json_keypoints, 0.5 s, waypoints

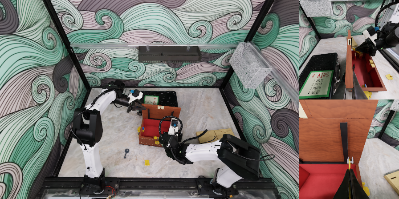R 294 -89 133, 97 -13 -22, -13 -99 1, 3. L 365 76 220, -11 -94 -33, -99 14 -5, 12. Camera -139 40 871, 65 1 -76, 0 -100 0
{"right": {"points": [177.8, -73.6, 159.4, 295.4, -77.9, 133.3, 292.5, -100.5, 133.6]}, "left": {"points": [378.5, 188.9, 259.2, 349.1, 78.5, 219.0, 380.6, 74.2, 220.6]}}

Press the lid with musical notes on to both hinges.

{"right": {"points": [179.8, -73.9, 161.9, 296.4, -80.3, 132.7, 293.6, -100.1, 132.7]}, "left": {"points": [378.5, 188.9, 259.2, 355.0, 77.7, 219.3, 374.8, 75.0, 220.3]}}
